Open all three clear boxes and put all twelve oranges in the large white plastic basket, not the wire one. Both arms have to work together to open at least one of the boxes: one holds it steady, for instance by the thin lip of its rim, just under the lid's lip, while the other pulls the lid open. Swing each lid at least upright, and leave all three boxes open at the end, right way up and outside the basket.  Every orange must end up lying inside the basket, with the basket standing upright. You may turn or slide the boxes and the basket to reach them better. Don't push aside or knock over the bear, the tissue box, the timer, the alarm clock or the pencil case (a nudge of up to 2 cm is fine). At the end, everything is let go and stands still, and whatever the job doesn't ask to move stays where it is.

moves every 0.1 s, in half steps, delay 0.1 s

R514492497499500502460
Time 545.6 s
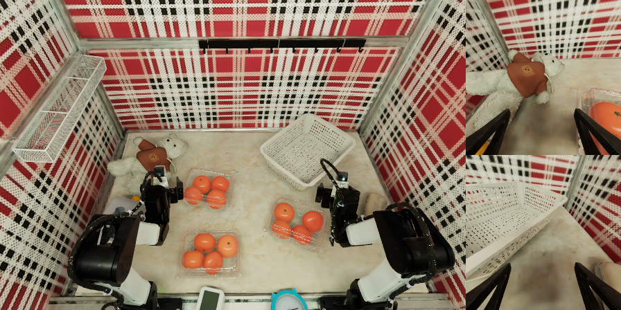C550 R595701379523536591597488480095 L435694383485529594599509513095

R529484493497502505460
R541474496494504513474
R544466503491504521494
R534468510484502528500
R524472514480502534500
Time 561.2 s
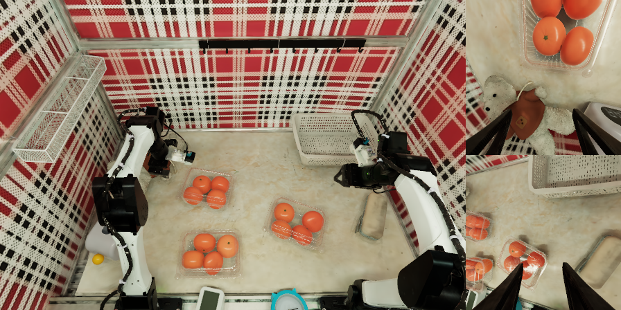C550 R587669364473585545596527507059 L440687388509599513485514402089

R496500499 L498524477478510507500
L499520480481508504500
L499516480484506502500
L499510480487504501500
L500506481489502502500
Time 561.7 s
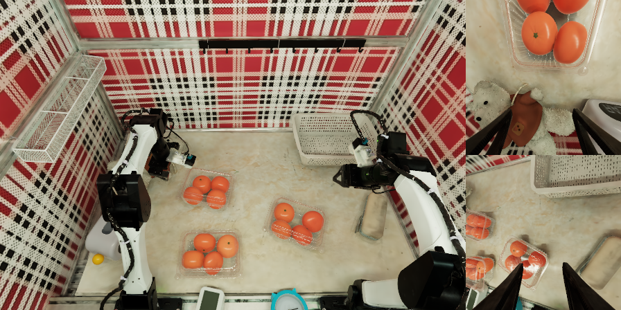C550 R586669364472585545596527507059 L439689387507599508481509402089

L500506481490502501500
L499506483490502501500
L500506486490502501500
L499506490493500500500
L501504496
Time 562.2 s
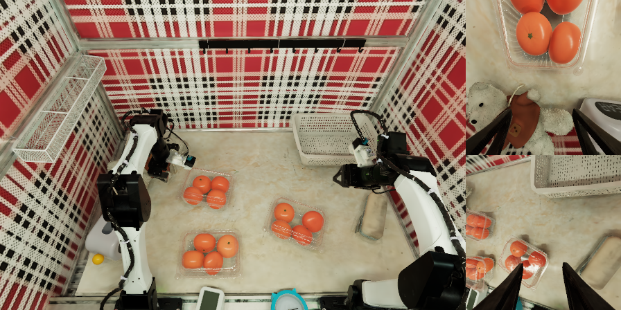C550 R586669364473585545596527507059 L439690385506600504480505402089

hold
hold
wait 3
L502522501498500499500
L504546501497500501500
L510574499493500500500
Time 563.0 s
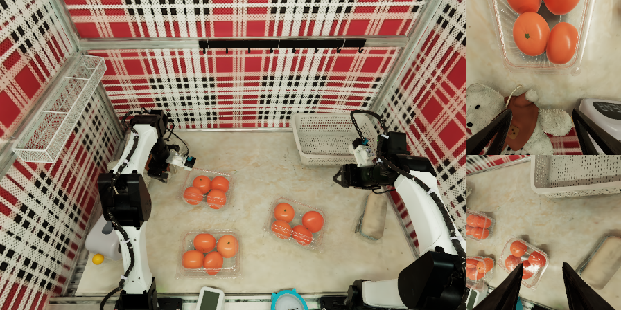C550 R586669364473585545596527507059 L439692385506600503480504402089

L513592499492500502500
L509576504
L508568506497498501500
L509558508
L518546505
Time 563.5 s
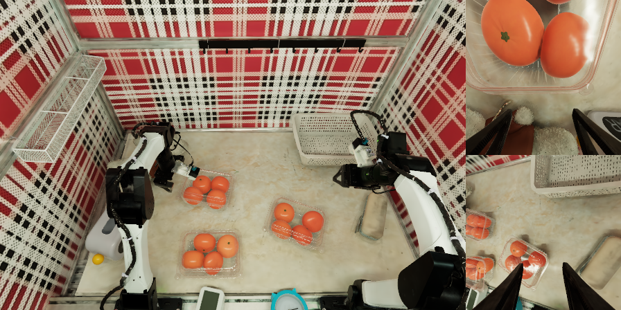C550 R586669364473585545596527507059 L441706384506600497479498402089

L529538495498496499500
L544522484500484500500
L552512472500474500500
L560506460500464500500
L566486462506456499500
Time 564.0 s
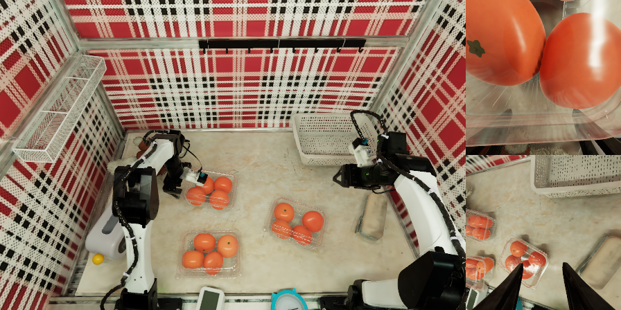C550 R586669364473585545596527507059 L449713379505600492484493402089

L570470474513452499500
L573474476513452499500
L573476484510452499500
L574478486510452499500
L566478491510456499500
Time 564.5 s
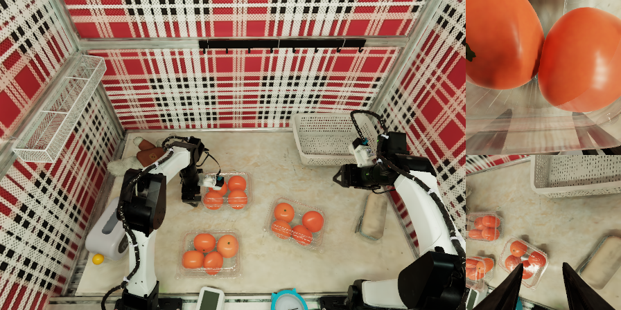C550 R586669364473585545596527507059 L464713372505600494506493400089

L558478493509458497500
L540478498509466497500
L531478501509470497500
L504470501509480497500
L484460499508486498500
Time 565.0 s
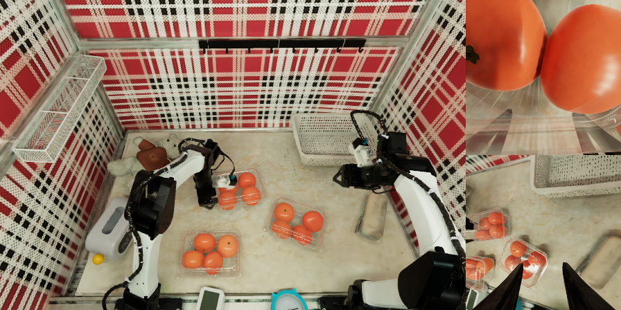C550 R586669364473585545596527507059 L475713370505600495524494403089

L478428500508490498500
L480396501508492498500
L484382502508494498500
L489380502509494497500
L488404492506496499500
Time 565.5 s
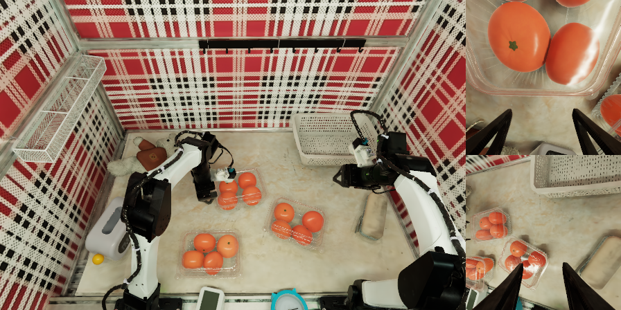C550 R586669364473585545596527507059 L474700371506600499526497403089

L487426487
L487450487
L488464490
L489472495
L491474499506496499500
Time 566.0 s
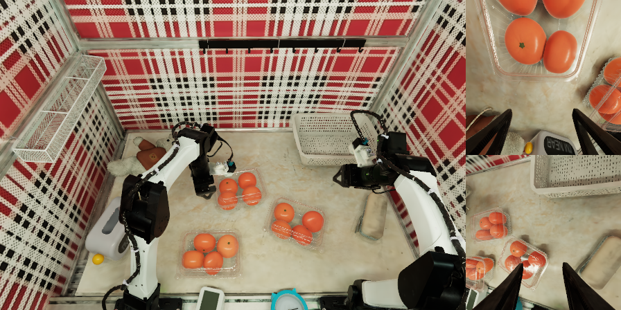C550 R586669364473585545596527507059 L473694369505600496526495404089

L493474503507496497500
L493474503507496497500
L495474504508496498500
L495478504507496497500
L498486503
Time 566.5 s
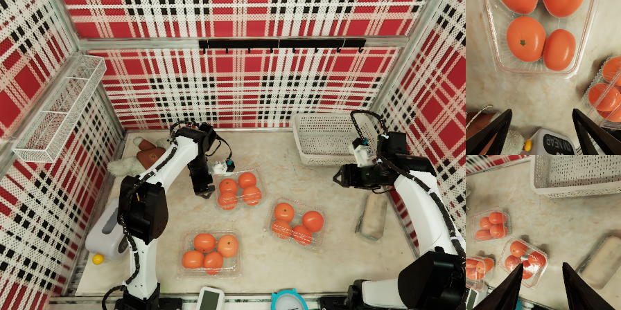C550 R586669364473585545596527507059 L473691369506600499527497404089

hold
L502504501
L503506499
L503506499
L503506499
L503506499
L503504499
L503506499
L503504499
L503504499
L503504499
L502504501
L502504501
L500504500
L502504501
L500504500
R483508508496496507500 L501496498501496496460
R466516516493494514500 L501488498499490490460
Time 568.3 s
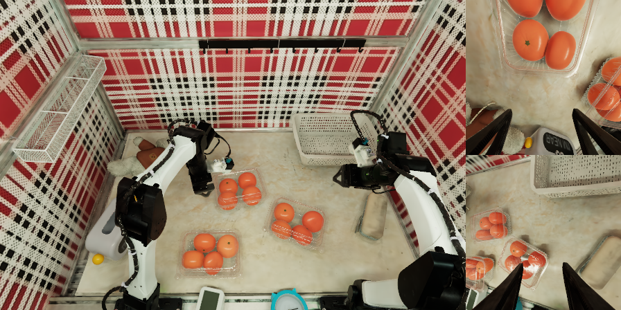C550 R586669364473585545596527507059 L472690370506600500528498404080

R444530527488490526460 L501490496500482481460
R429542535484486532460 L499490494502474472461
R436536535485488531471 L497490493503476473470
R432528534485488533491 L502482494507474471489
R427522538487488537495 L508478498510472466500
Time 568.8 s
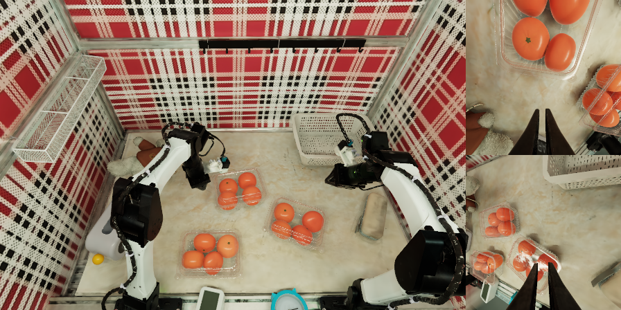C550 R576678368458585533591541510012 L472692368517599498540491409011

R430516538490488534500 L508480498511474469500
R424518539489488536500 L506480502509474468500
R420516538490488537500 L507482504511476469500
R413518541490488537500 L508484503509476468500
R410522539489486538500 L507484500509474468500
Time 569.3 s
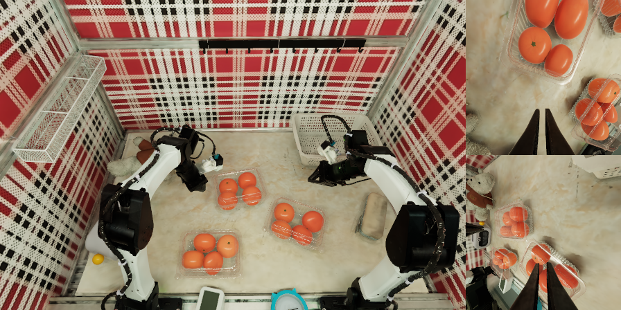C550 R562684373441578522581558512012 L472693367532595503552485416011

R408522538487486537500 L508480503509474468500
R409522536487486537500 L508480503510474466500
R413528531484486542500 L508480506511472462500
R416534529481484547500 L507480504510468459500
R442524522485490538500 L507478507509476468500
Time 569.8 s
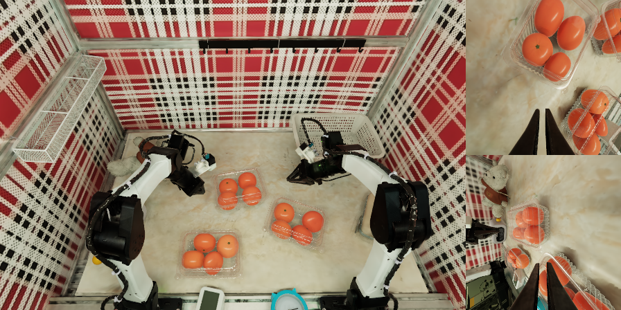C550 R545692378425566509566574512012 L472694365547588510563475427011

R456526516482492538500 L509474511510474466500
R463526512480494544500 L509474511511472462500
R460542510478494548500 L505478503508468455500
R460558507476496547500 L504476505508466452500
R463544502482498534500 L507472512509466451500
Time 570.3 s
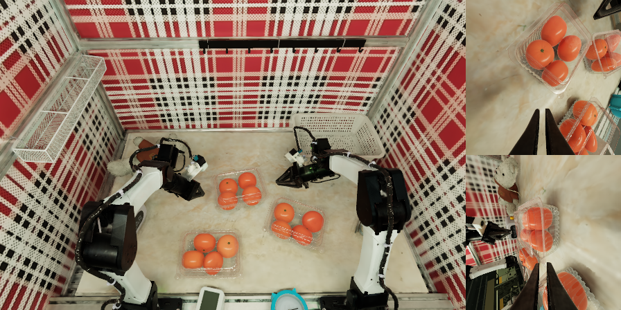C550 R538700380414551501551586505012 L472695365558579518570462439011

R467528495488498526500 L508470513510468452500
R474510495493498517500 L507470512510468449500
R483504496496498514500 L505470511510468449500
R493508496493498510500 L504470508508470448500
R496508495492498509500 L506468509508472448500
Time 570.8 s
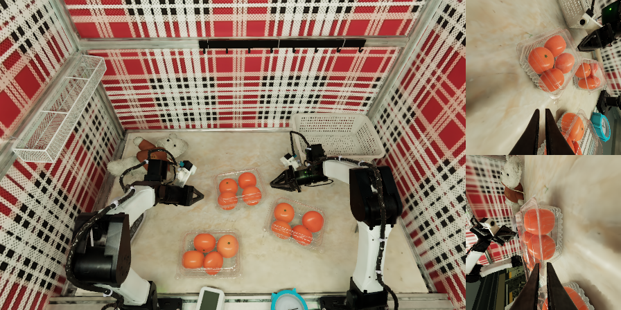C550 R534704381409542499542591503012 L472696363573561531569439460011

R497510493492498509500 L506468509507474449500
R497510493493498507500 L504468508505476448500
R499510494492500504500 L504468508503480449500
R501508496493500503500 L503468509500482450500
R499504497 L504474508494488451500
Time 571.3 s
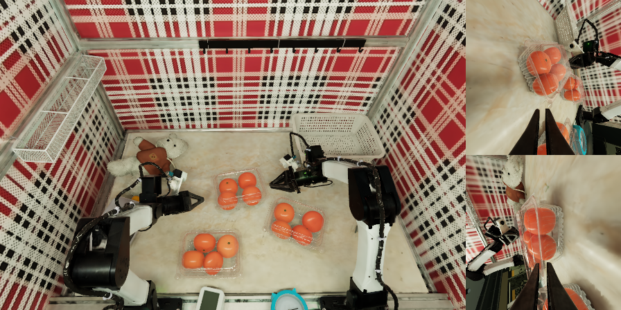C550 R533705380408539498539592501012 L473697362581542541554419477011

L504484505487490451500
L503492502483494453500
L506494499481498452500
L510498499481502456500
L512502496481504459500
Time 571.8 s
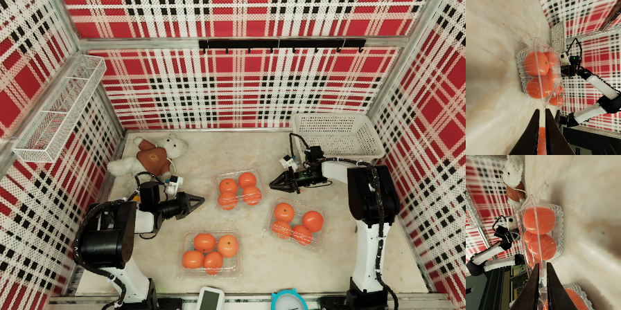C550 R533705380408539497539592500012 L473701363588526540529404498011

L511492495491504470500
L513490494497504479500
L515486495503504485500
L515492495505504489500
L516498494504504491500
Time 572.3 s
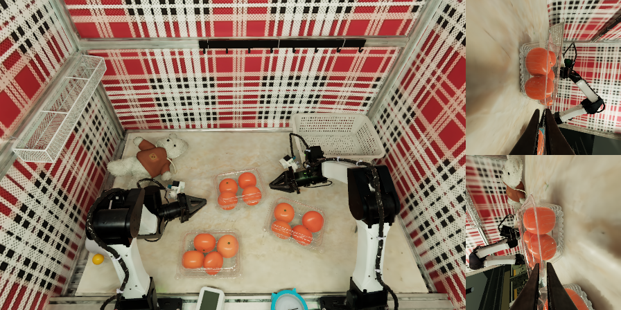C550 R533705380408539497539592500012 L475703364591518538516402508011

L512496493506504492500
L513494494508502496500
L513494494509502497500
L515496495509502497500
L509498497508500498500
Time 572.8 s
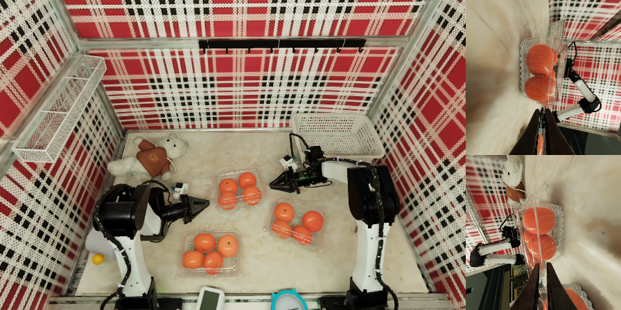C550 R533705380408539497539592500012 L477705363592515536512401511011

L504494498508500498500
L500488500512498500500
L500488500512498500500
L499490497509498501500
L499492497509498501500
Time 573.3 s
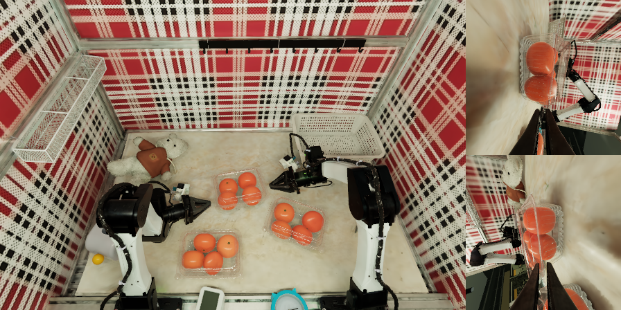C550 R533705380408539497539592500012 L478705363592514536511401510011

L499494497506498502500
L500494500506498502500
L499496502
L499496502
hold
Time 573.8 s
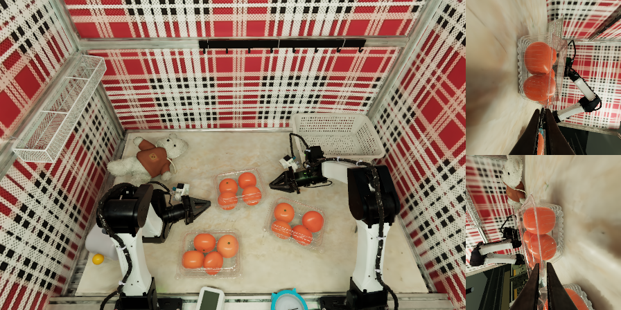C550 R533705380408539497539592500012 L478705363592514537511401508011

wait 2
R498498499 L504504501
R496496499 L506512502
R491496499 L509512501
R488496497 L511514502
R485496497 L512512503
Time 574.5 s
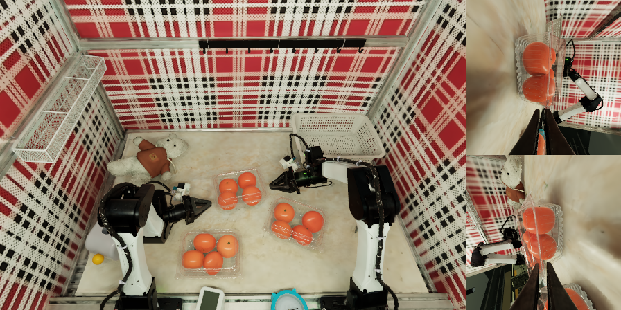C550 R533705380408539497539592498012 L479705363592513537512401505011

R481494497 L514510504
R478490500507498500500 L513510506
R478488500507500500500 L514510507
R479486503507500500500 L513512509494498498500
R479484503507500500500 L513510509494500498500
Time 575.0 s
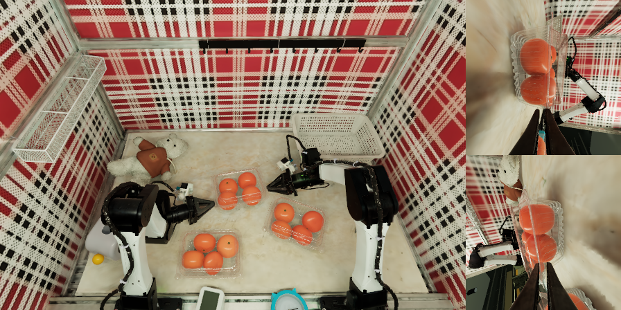C550 R531707379408538496539592497012 L482705363592513536513401505011

R483484501507500500500 L508508510
R486484500507498500500 L505506511
R487484498507498497500 L504506508
R486484496506498499500 L506506506
R486484496506496499488 L506508506
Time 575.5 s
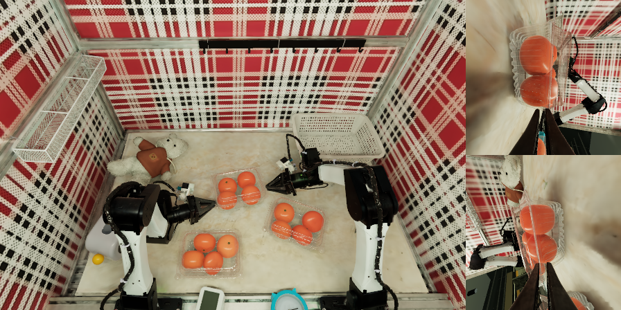C550 R530707379407538498538592496012 L483705363592514537512401505011

R486484496507496497488 L506508506
R491492496505498496500 L504508505
R491494496 L504506501
R492494494 L504506498
R490494493 L504506498
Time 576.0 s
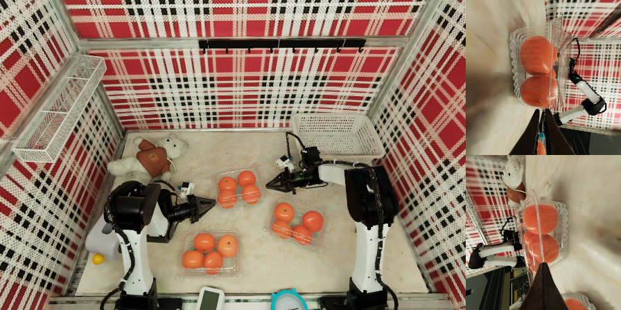C550 R529705380408538499538592499000 L483705364592513537512401506011

R492494494 L504506498
R493494493 L504506498
R493496493 L504506498497500501490
R493496493 L504506498497500501490
R491494492 L503512495494500501500
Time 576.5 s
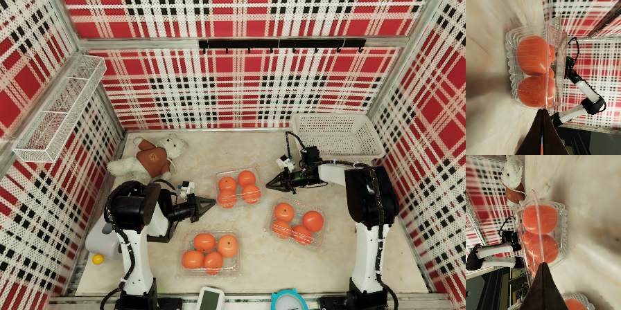C550 R529705380408540500540592500000 L483705365592512537511401504003

R491494492 L503512495493500500500
R491494492 L503512495493500500500
R491494492 L503512495493500500499
R491494492 L503512495492500502499
R491494492 L502512494492500502499
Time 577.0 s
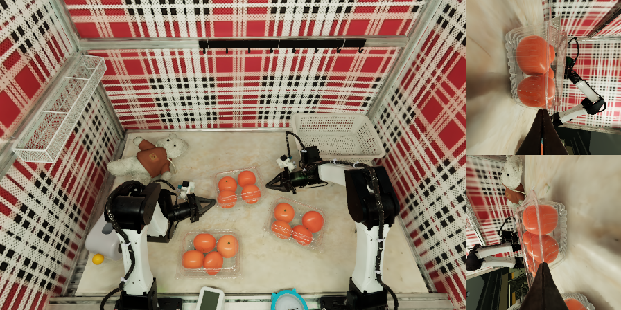C550 R529705380408540500540592500000 L483705365592512537511401504002

R491494492 L502512494492500502499
R491494492 L502512494492500502499
R491494492 L504512493492500502499
R491494492 L504512493492500502499
R491494492 L502512494492500502499
R491488492489496502500 L502512494492500502499
R491480492483496501500 L502512494492500502499
R492472494474496500500 L504512493492500502499
R492472494471496500500 L503512492492500502499
R491476496474496502500 L502512494492500502499
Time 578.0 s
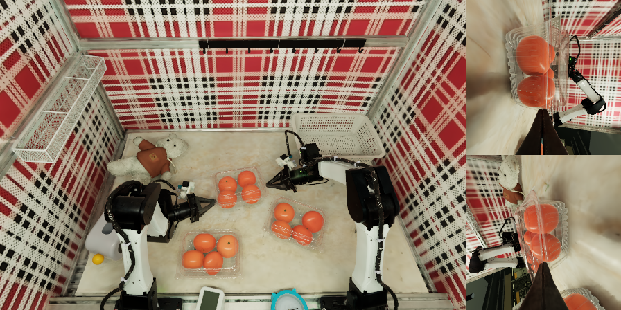C550 R530702380410544496544590492000 L483705365592512537511401504002

R489482495475496505500 L502512494492500502499
R488484497477496506500 L502512494493500503499
R488482500477496506500 L502512494493500503499
R488484500480498506500 L502512494492500502499
R489488498485498509500 L501512496493500503499
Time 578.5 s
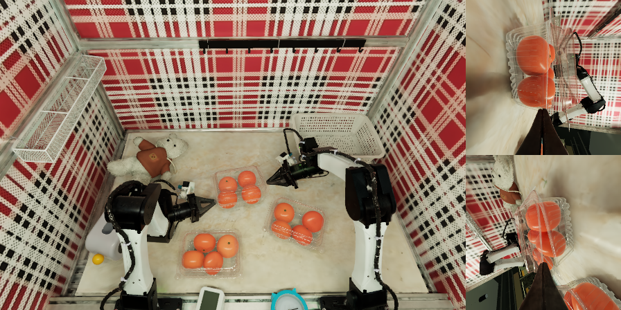C550 R530699381411545492546587483000 L483705365592512537511401504002

R489492498489498509500 L501512496493500503499
R489496498492496509500 L501512496493500503499
R489496498493496510500 L501512496492500502499
R489498498493496510500 L501512496492500502499
R488498497495496511500 L501512496492500502499
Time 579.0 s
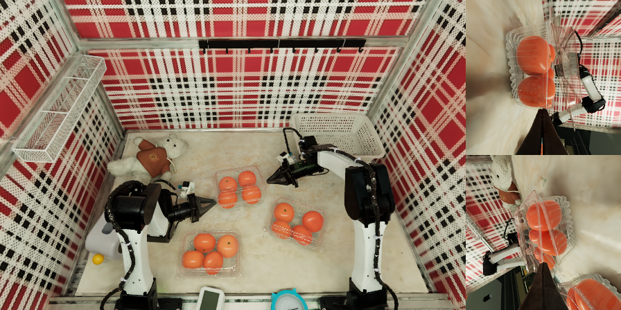C550 R530698381412546490547586480000 L483705365592512536511401504002

R489498498495498511500 L501512496493500503499
R489498495495498511500 L501512496493500503499
R489498495495498511500 L502512494492500502499
R491490499495498511500 L502512494492500502499
R493480503495498511500 L502512494494500501499
R492472504495500518514 L502512494494500501499
R488464507496502528514 L502512494492500502499
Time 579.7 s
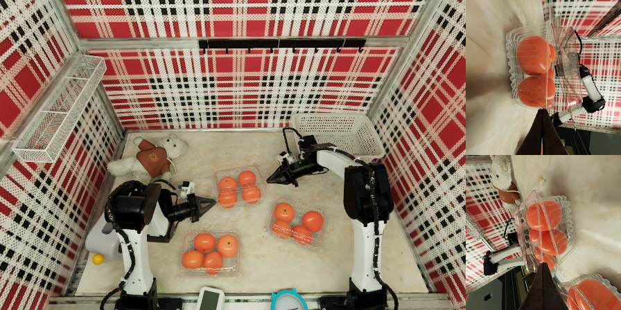C550 R529698381411545489547586479003 L483705365592512537511401504002

R488456511499504535527 L502512494492500502499
R490450515498506539517 L499512494492500502499
R487440513499506538527 L499512494493500500499
R482430512501504534519 L500512493493500500499
R473412511504502527529 L500512493493500500499
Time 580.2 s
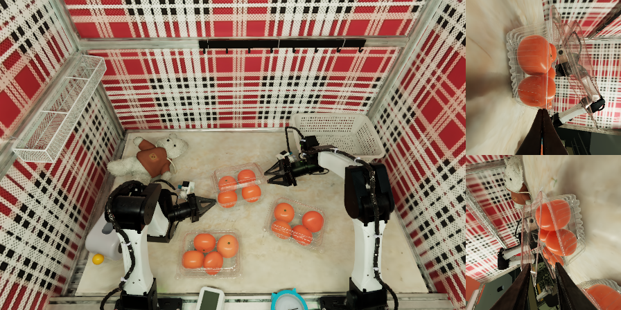C550 R528695383406532492533590473047 L483705365592512538511401504002

R467394507507500522519 L503512492494502501499
R460378507508498520528 L503510492494502501499
R457368507511498519519 L503510492494502501498
R467388510511498517510 L503508492
R481392528511500517511 L502506494
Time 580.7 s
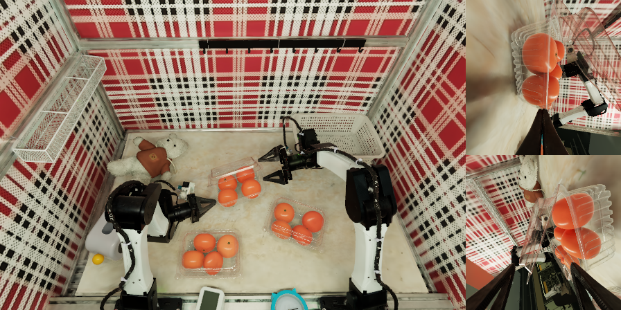C550 R521683383404525491526592471083 L484705365592513537511401505003

R504394555512508515511 L495506497
R519410563511510512506 L492506497
R522432579514512514500 L494506498
R522452594515512517500 L495506497
R524474590513512513500 L496506495
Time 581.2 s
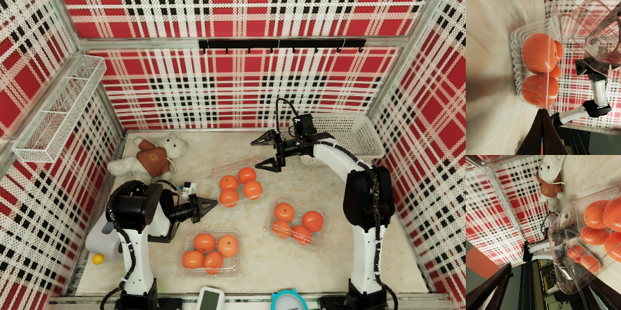C550 R514665389402515490518596477093 L484705364592513536512401505003

R524488602516512515500 L496506495
R524488609519512518500 L498506496
R525484596522512514500 L497506498
R525498596524512514500 L497506498
R526506599527512513500 L498506499
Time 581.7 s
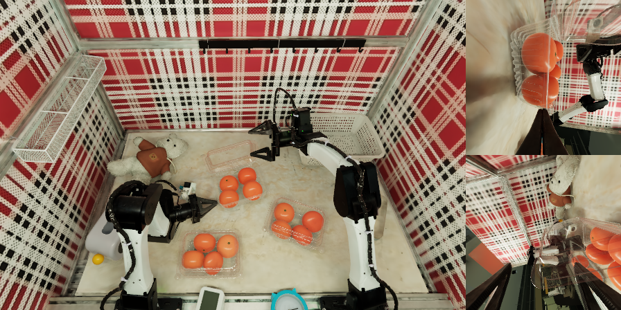C550 R512667402401508491510597479093 L484705364593513536512401505003

R529504586526512512500 L498504499
R532520579525514509500 L498504499
R533524570524514507500 L498504499
R533520570527514506500 L498504499
R532520567523514505500 L498504499
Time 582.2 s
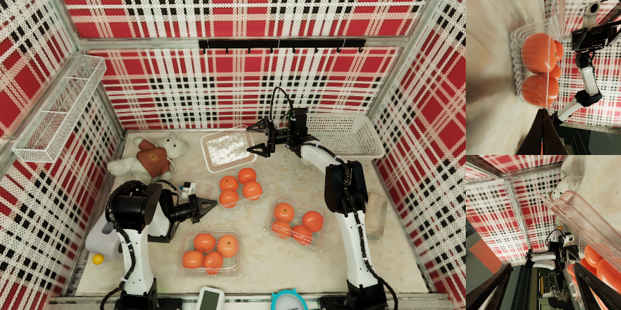C550 R510673411400504491505599486093 L484705364593513535512401505002

R535520564517514504500 L498504499
R536516562515514503500 L498504499
R535512559513514502500 L498504499
R536510555511514502500 L498504499
R537510549509514501500 L498504499
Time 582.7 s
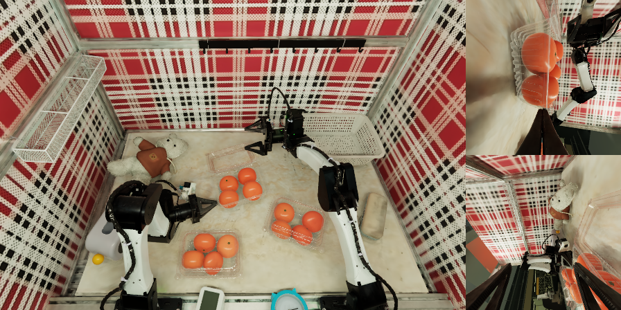C550 R509677416400503492503600491093 L484705364593512535512401505002

R540514545507514500500 L498504499496498499514
R540516545507514500500 L498504499496498499511
R540516545507514500500 L500504500497498501507
R540518545509514501500 L501488510507498500500
R541516544509514501500 L500480514513498499500
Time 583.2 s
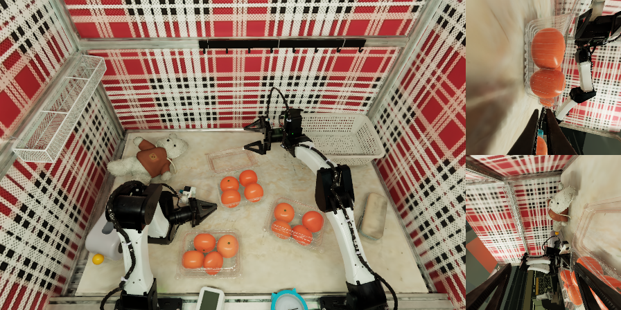C550 R508680419400503492504600491093 L484709362592516535512402513013

R541510539509514501500 L501478513513498499500
R542504538509514501500 L501478513513498499500
R542498535509514501500 L502482511513500499500
R542498535509514501500 L502484508508500498500
R542498535509514501500 L501490506
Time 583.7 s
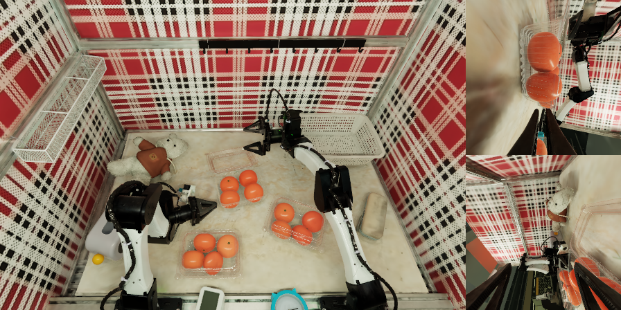C550 R508681419400503492504600491093 L484707363592514536512401509013

R537498534509512501500 L502496501
R526498527507510500500
R507500514504506501500
R494504501
R494504498
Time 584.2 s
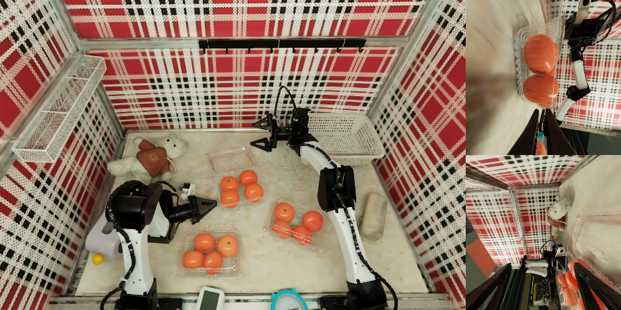C550 R515680425400502498502600496093 L484706364592513536512401507013

R493506496
R493508496
R493506496
R493504496
R495504497
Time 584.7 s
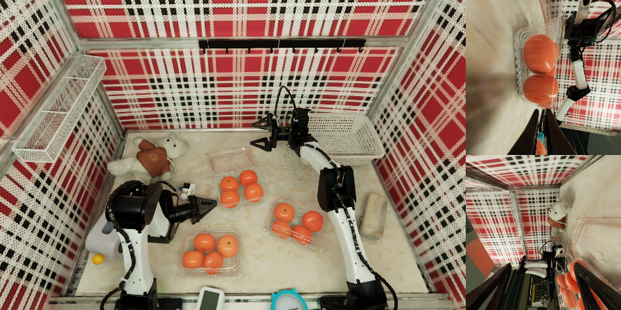C550 R515681425400502499502600496093 L484706364592513536512401507013

R498502496
hold
hold
R502494501
R502492501
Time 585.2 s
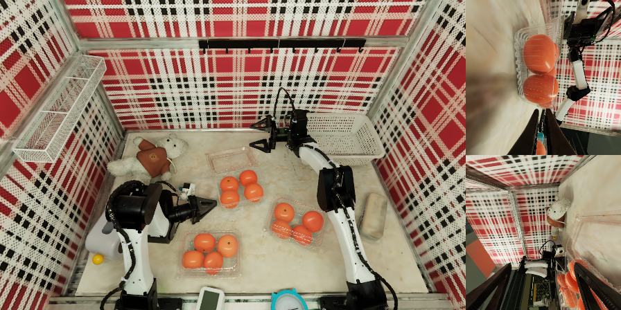C550 R514682424400503498503600494093 L484706364592513536512401507013

R502492501
R502492501
R502492501
R502492501
R506486494501502498494 L480498494
R510478488501502498494 L459496490
R508476481498512489500 L449476490502500504500
R503462478498520482500 L453456488506500506500
R495456478502526472500 L468448484510500514500
R488462478507526464500 L475462479510500518500
